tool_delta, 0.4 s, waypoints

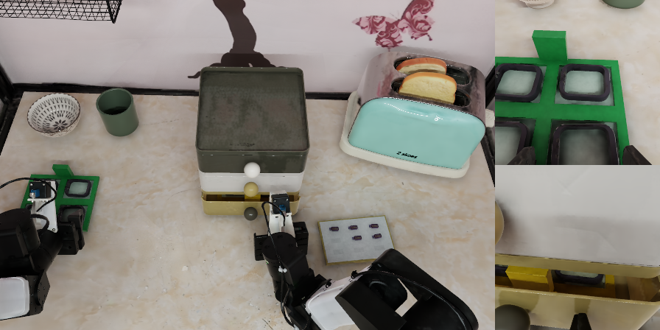R 68 826 408, -10 33 94, 99 -2 11, 0. L -353 830 403, -1 55 84, 100 0 2, 58. Camera 867, 1 84 54, 100 -2 0

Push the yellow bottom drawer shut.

R506502517500501500500 L500500500500500500501
